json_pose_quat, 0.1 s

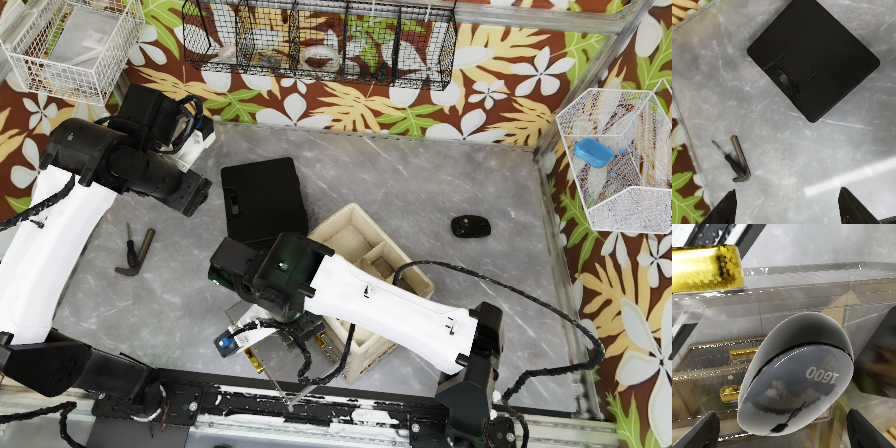R 135 38 210, 16 8 -98, 75 64 17, 77. L 306 230 305, 45 -2 -89, -39 -90 -18, 66. Camera -91 -46 887, 52 2 -86, 9 -100 3
{"right": {"position": [0.135, 0.038, 0.210], "rotation": [0.053, 0.417, 0.905, 0.071], "gripper": 0.077}, "left": {"position": [0.306, 0.230, 0.305], "rotation": [0.044, -0.948, 0.218, -0.229], "gripper": 0.066}}

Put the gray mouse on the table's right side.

{"right": {"position": [0.139, 0.042, 0.190], "rotation": [0.049, 0.401, 0.913, 0.047], "gripper": 0.078}}
